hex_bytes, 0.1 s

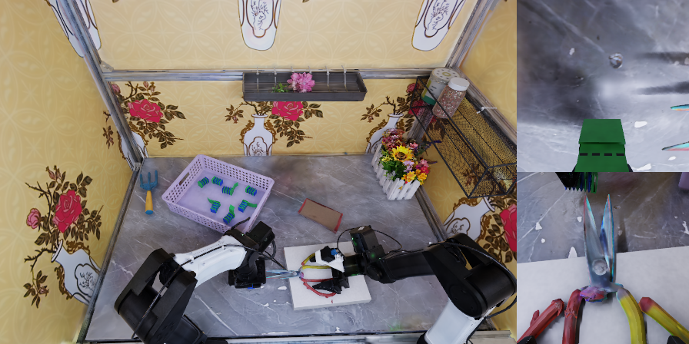R 171 869 367, -87 49 2, 3 0 100, 81. L -27 864 331, 9 100 0, 100 -9 3, 22. Camera 910, 0 74 67, 100 0 0

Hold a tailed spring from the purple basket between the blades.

8008008008008008001C97F581B80B8037FE809CF9
